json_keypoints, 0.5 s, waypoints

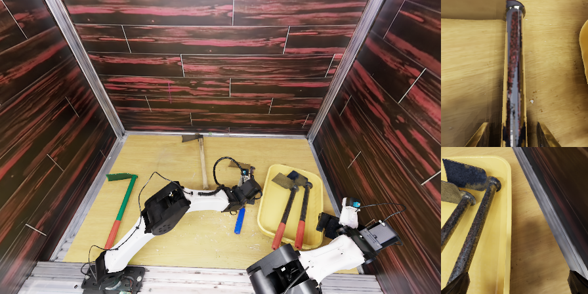R 178 -469 137, 72 -19 -67, -30 -95 -6, 89. L 362 -179 18, 68 -31 -67, -25 -95 18, 41. Camera -116 -69 826, 68 2 -73, 3 -100 0
{"right": {"points": [91.8, -446.8, 217.0, 194.6, -417.3, 140.1, 161.9, -521.1, 133.7]}, "left": {"points": [280.6, -142.1, 97.9, 354.3, -207.6, 23.2, 369.4, -150.0, 12.2]}}

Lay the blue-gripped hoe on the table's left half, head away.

{"right": {"points": [91.9, -446.7, 216.8, 194.7, -416.9, 139.9, 162.0, -521.0, 133.5]}, "left": {"points": [280.1, -140.0, 109.4, 356.9, -185.8, 28.8, 361.9, -166.8, 25.2]}}
